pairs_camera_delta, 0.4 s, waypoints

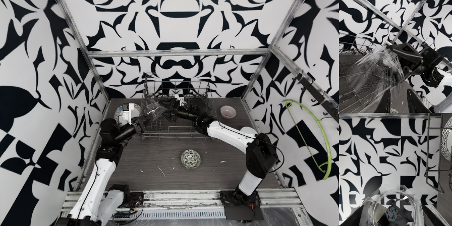R -40 -28 731, -95 -23 20, 1 62 78, 68. L -95 25 675, 78 -47 40, 49 8 -87, 21. Camera 885, 0 -63 -78

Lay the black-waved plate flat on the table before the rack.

R: position x=-5 y=-12 z=+11 rotation rx=+17.8 ry=+6.8 rz=-9.2 grip=-41 | L: position x=-50 y=+42 z=-26 rotation rx=-16.5 ry=-5.9 rz=-7.8 grip=+1
